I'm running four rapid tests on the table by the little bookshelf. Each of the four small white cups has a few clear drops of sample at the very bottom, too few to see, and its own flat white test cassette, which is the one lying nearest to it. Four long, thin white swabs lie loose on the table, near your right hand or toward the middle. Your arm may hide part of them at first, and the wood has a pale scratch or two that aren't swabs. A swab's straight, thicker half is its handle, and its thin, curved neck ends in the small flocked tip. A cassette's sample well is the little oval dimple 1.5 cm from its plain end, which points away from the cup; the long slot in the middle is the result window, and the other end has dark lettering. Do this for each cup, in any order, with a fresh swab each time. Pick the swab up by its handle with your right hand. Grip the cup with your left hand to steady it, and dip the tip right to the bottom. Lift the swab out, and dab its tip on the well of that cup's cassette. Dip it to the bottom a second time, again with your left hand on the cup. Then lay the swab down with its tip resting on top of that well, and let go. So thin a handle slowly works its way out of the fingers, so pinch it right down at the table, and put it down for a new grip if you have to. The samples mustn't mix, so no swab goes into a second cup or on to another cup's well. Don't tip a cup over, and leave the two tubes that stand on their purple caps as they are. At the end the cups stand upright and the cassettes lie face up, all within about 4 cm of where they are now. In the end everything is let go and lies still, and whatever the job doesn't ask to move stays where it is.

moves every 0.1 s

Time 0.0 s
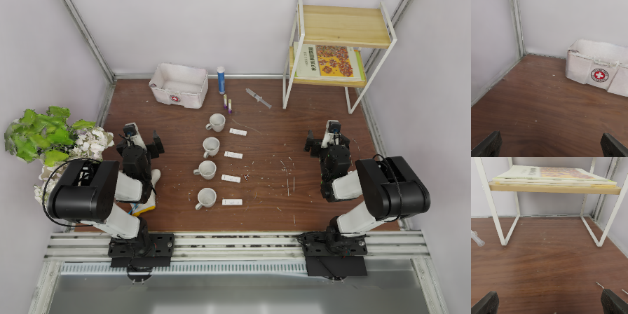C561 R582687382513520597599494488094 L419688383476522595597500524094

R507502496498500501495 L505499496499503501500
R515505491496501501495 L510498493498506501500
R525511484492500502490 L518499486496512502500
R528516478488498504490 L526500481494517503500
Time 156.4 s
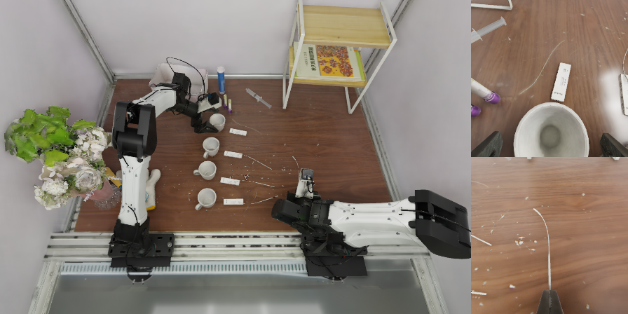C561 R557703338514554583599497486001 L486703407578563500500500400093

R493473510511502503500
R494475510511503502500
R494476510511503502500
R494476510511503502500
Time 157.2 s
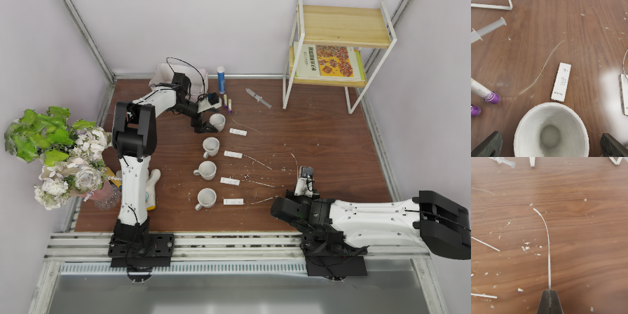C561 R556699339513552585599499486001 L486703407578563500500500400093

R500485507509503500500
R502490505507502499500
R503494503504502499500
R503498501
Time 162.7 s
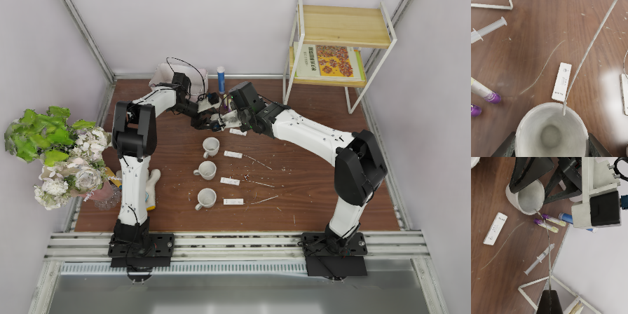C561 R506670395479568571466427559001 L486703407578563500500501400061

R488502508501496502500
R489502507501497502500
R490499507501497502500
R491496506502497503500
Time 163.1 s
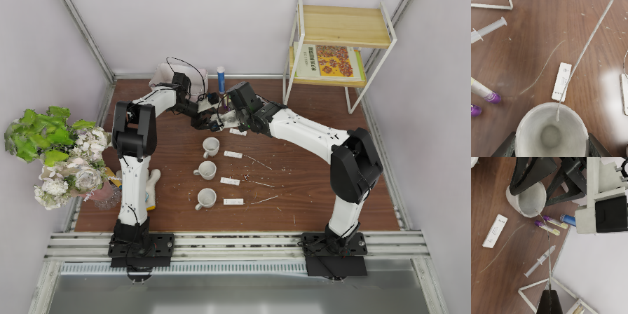C561 R505672396480568570465428560001 L486703407578563500500501400061

R492495505502497503500
R493496504502497503500
R493496504502497503500
R493496504502497503500
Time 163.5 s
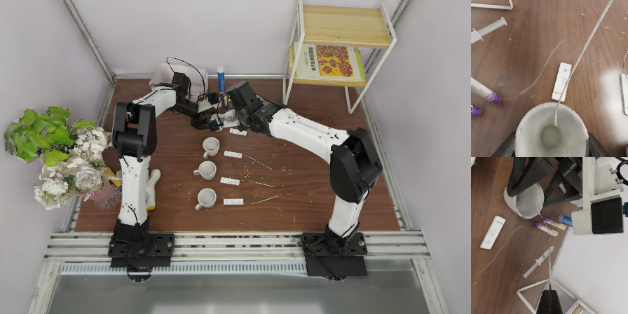C561 R504671396478567571465427559001 L486703407578563500500501400061

R495497504501498502500
R496499503
R498500502
hold
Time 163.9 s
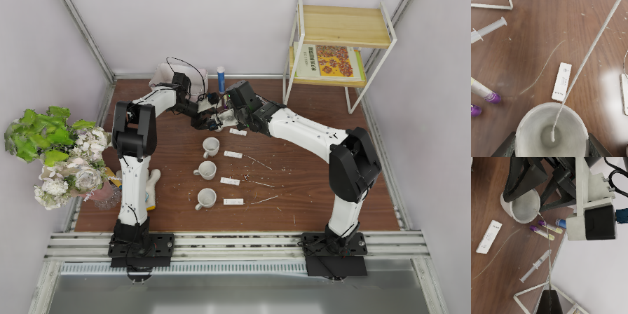C561 R503671397476567571465426558001 L486703407578563500500501400061

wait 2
R500505500499499498500
R500511501499499497500
R497520503498497493500
R495526504497495491500
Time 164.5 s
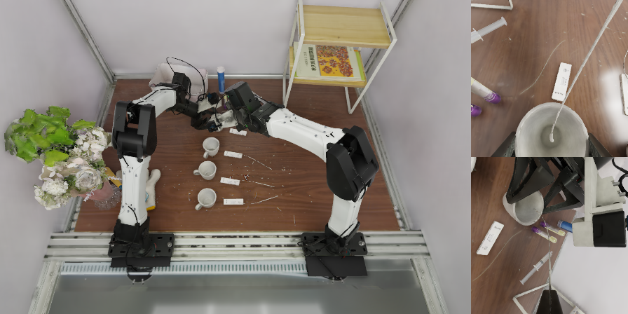C561 R502674397477568569462428558001 L486703407578563500500501400061

R493527505498494489500
R495524504498494489500
R496517502499495491500
R497513501499496492500
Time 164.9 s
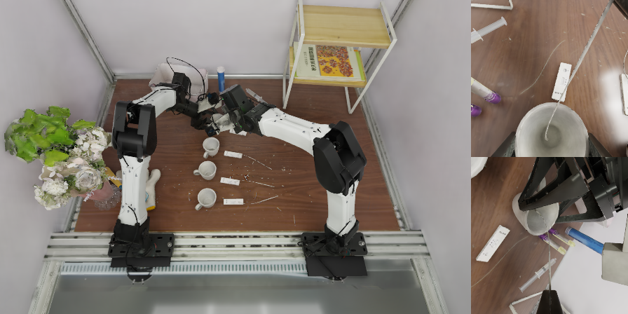C561 R500681400479571567453433557001 L486703407578563500500501400061

R498512500499497493500
R498512499499497494500
R499513498499497494500
R499513497499497494500
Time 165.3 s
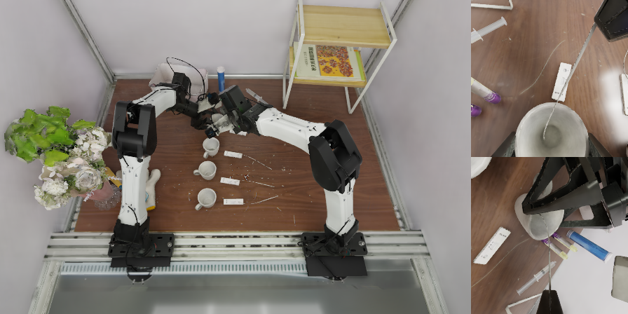C561 R499684400480572566448435555001 L486703407578563500500501400061

R498512498499497494500
R497512498499498495500
R497508498499498496500
R498505497499499497500
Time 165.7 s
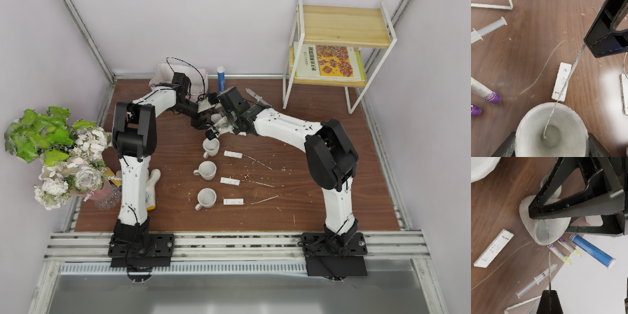C561 R499686401480573565445437555001 L486703407578563500500501400061

R499503496
R499504495
R500505495
R500505495
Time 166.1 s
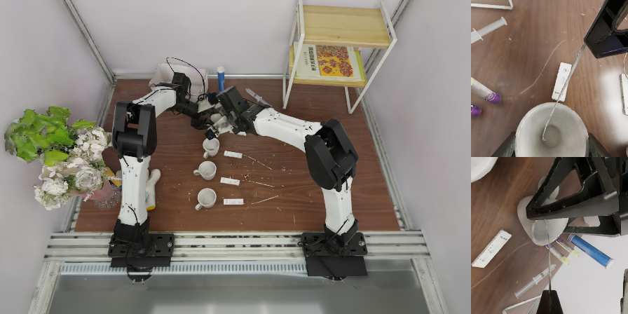C561 R498686401480573565445436554001 L486703407578563500500501400061

R501505495
R502505496
R503504498
R503503499
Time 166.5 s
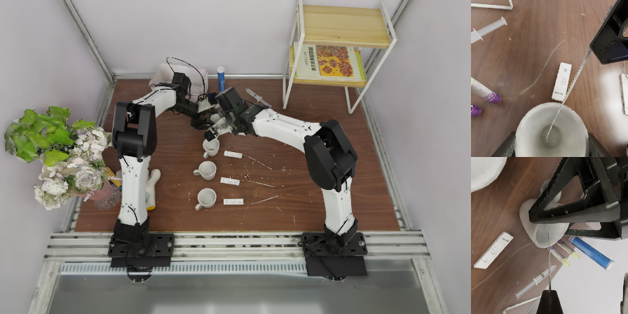C561 R498686400480573565444437554001 L486703407578563500500501400061

R503503499
R503503499
R502503499
R502503499
R502503499
R502503499
R502503499
R501503499
R501503499
R501503499
R501503499
R501503499
R501503499
R501503499
R501502499
R501502499
R503495498500502502500
R506488496500503504500
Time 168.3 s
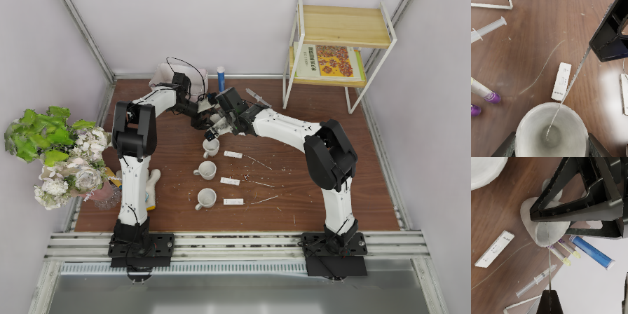C561 R498686400481573565444437555001 L486703407578563500500500400061

R511475493501507510500
R515462490502510515500
R519446487504511519500
R518430489507511522500
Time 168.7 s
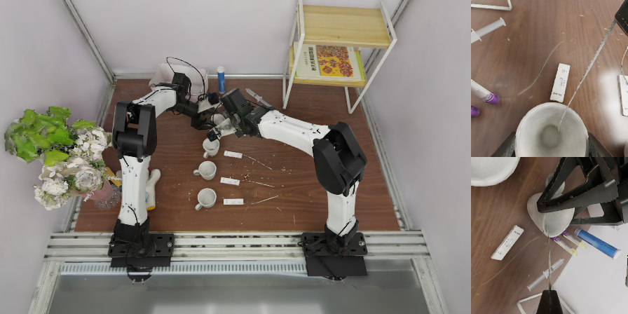C561 R502683396481574565452436560001 L486702407578563499499500400061

R522429492509509519500
R526434496509508516500
R533459499507508511500
R538481499504508507500
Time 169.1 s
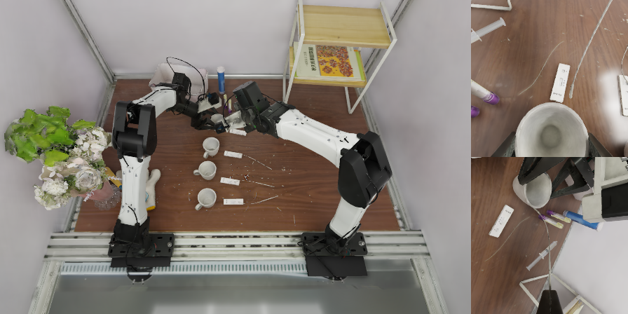C561 R511671393481570569462430561001 L486702407578563499499500400061

R536493499502507506500
R528495501503506505500
R518491503504504506500
R511487504505503507500
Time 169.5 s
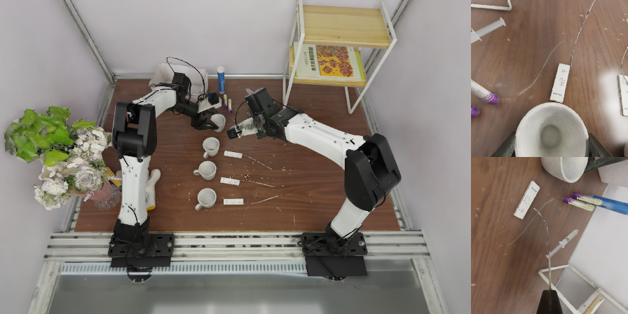C561 R522679391489575565462436567001 L486702407578563499499500400061

R507485506506503508500
R505482507507502508500
R502479508508502508500
R499477509508502508500
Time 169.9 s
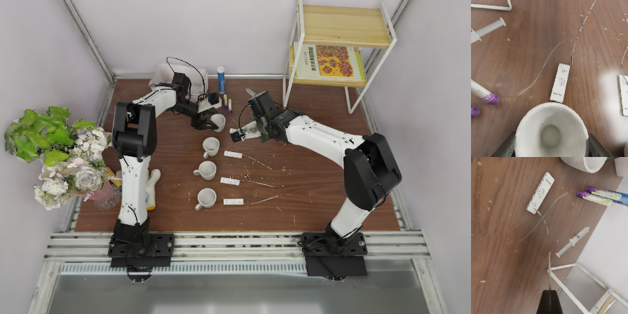C561 R525683390492577563462439570001 L486702407578563499499500400061

R496477510508501508500
R495480510507501508500
R495483510506501508500
R494485510506501507500
R495484510506501507500
R494484510506501507500
R494484510506501508500
R494483510506501508500
R494483510506501508500
R495483510506501507500
R495484510506501507500
R495485508506501506500
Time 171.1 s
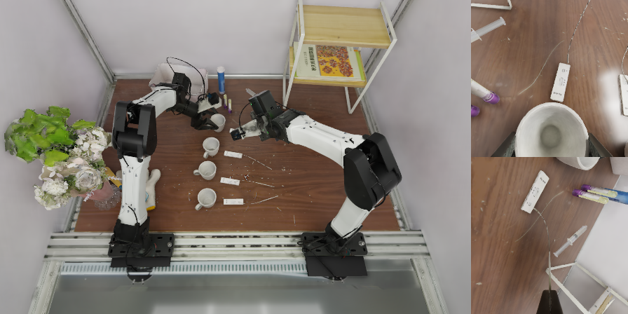C561 R525682391490576565464437569001 L486703407578563500499500400061

R495487505504500505500
R497490502503500503500
R499492500
R500493500
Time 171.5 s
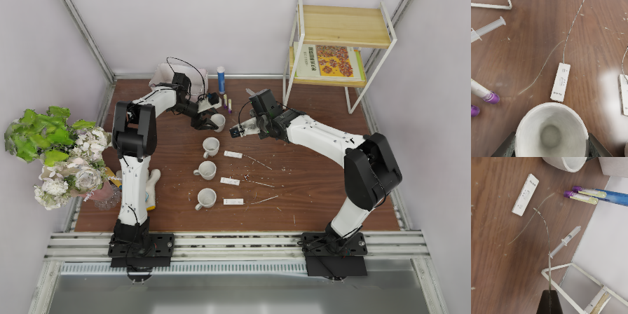C561 R524680392488574567467434567001 L486703407578563500499500400061

R500495499
R500498499
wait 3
R501508500498500498500
R502513501497501498500
R503514501497501497500
R502518501496501497500
R502521501496500496500
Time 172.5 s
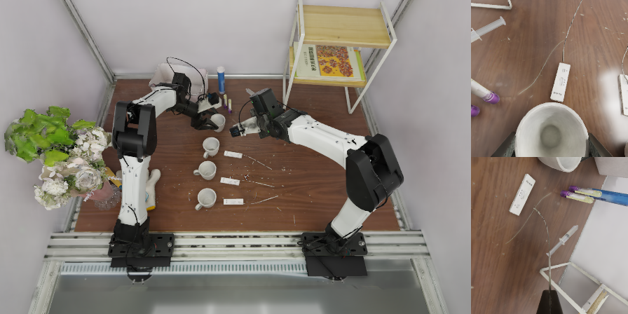C561 R524680392488573567467433567001 L486703407578563500499500400061

R501524501495500496500
R502524501495500496500
R502524501495500496500
R502523501495500496500
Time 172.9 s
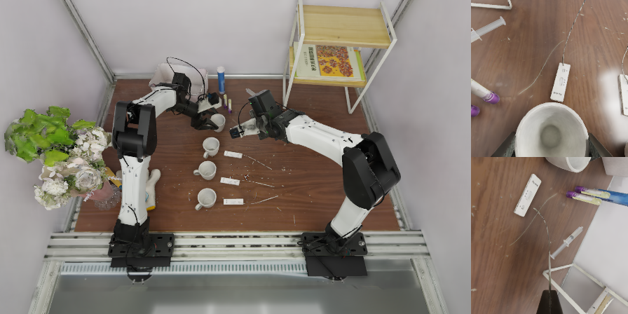C561 R524683393489575566466435568001 L486703407578563500499500400061

R502523500495500496500
R502520500496500496500
R502517500496500497500
R502516500497500497500
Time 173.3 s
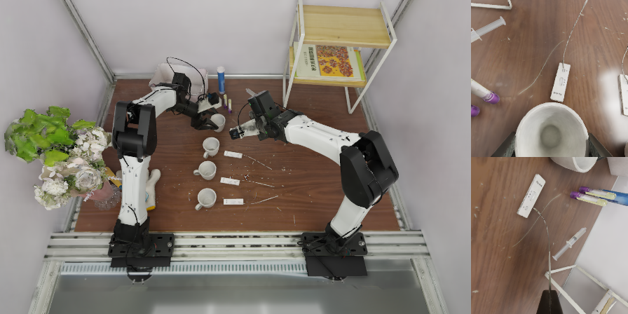C561 R524684393490576565466436569001 L486703407578563500499500400061

R502515500497500497500
R502515500497500497500
R502515500497500497500
R502514500497500497500
R502509500
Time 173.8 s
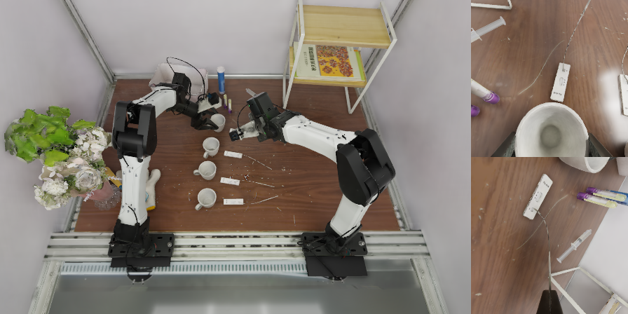C561 R524687393491577563465438570001 L486703407578563500499500400061

R502504500
R501502499
R501502499
hold
R501502499
R501502499
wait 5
R501502499
R501503499
R501503499
R501503499
R500503499
R500503499
R500503499
R500503499
R500503499
R500503499
R500503499
R501503499
R501502499
R501502498
R501502498
R501495498501500501500
R501487498502500502500
R500479497504500503500
R499471495506500504500
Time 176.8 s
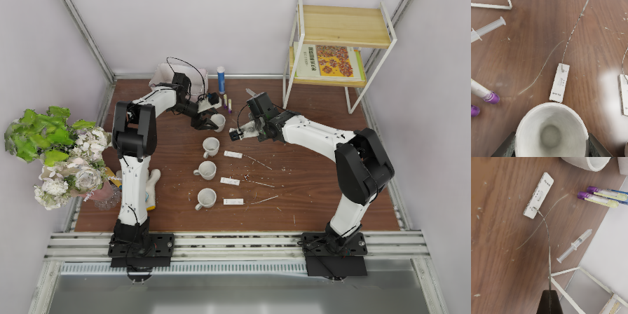C561 R524688393491577563465438570001 L486703407578563500499500400061

R495457489509498506500
R490443483512496508500
R476427483515494511500
R463417484517492514500
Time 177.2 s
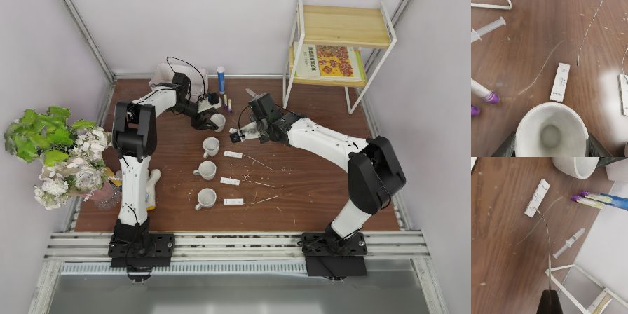C561 R522680387487575565463435567001 L486703407578563500499500400061

R469432491515495512500
R472443504513497511500
R475452513511499510500
R473463521510500509500
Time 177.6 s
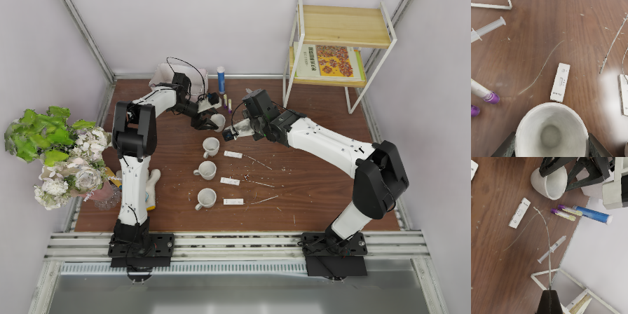C561 R515671387480570568463430561001 L486703407578563500499500400061

R472475523508500508500
R475485521507500506500
R477482520507500507500
R478474519509500508500
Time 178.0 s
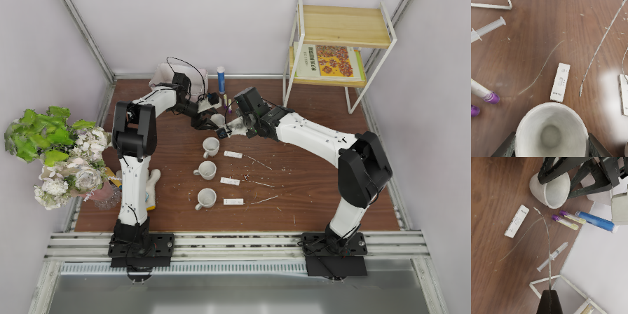C561 R511677391482573566461433563001 L486703407578563500499500400061

R478469517510500509500
R479468514510500509500
R479470512509499508500
R479471512509499508500
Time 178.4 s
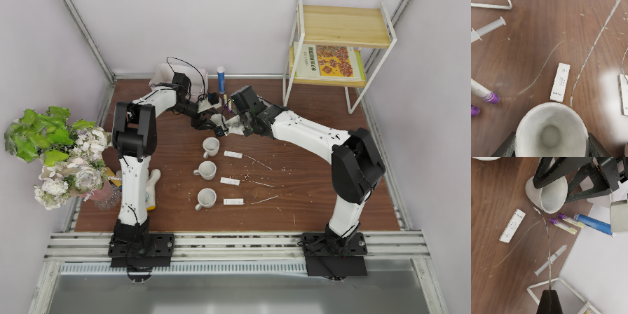C561 R509678393482573566461433563001 L486703407578563500499500400061

R479471511509499508500
R479472511509499508500
R481470510509499508500
R482468509509500509500
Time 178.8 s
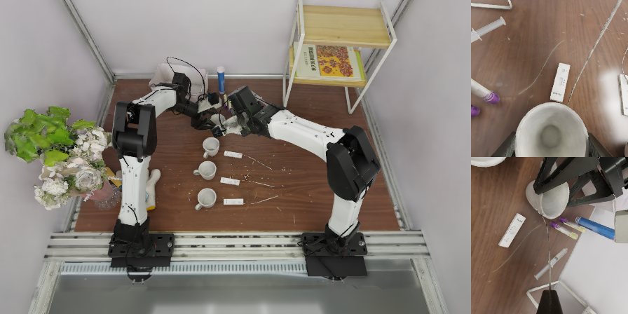C561 R507679394482574565460434564001 L486703407578563500499500400061

R484466509510500509500
R485465508510500509500
R485465508510500509500
R485466508510500509500
R485466508509500509500
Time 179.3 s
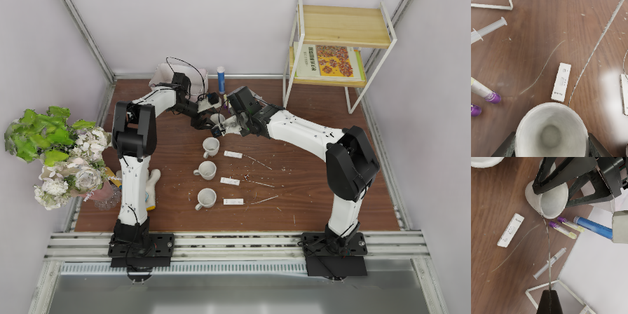C561 R507678394483573566460433563001 L486703407578563500500501400061

R487468508508500509500
R489472508507500508500 L501500498
R491478506506500507500 L503500497
R492480505506500507500 L503500496
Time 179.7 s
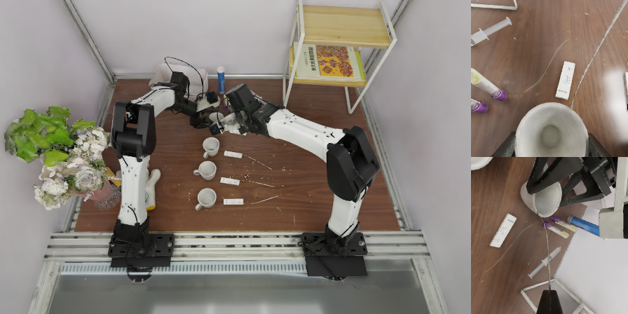C561 R506676395482571568461431561001 L485702409578563502501502400061

R492481505505500507500 L503500495
R493482505505500507500 L503501495
R492483505505500507500 L503501494
R493485504504500506500 L503501494
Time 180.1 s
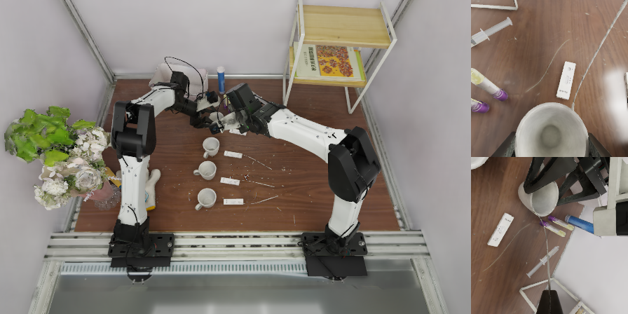C561 R505674395481570569462430560001 L485702409578563502501503400061

R493488505504500506500 L503501495
R494491504503499504500 L503501495
R494494503502499504500 L503501495
R496497501 L503501495
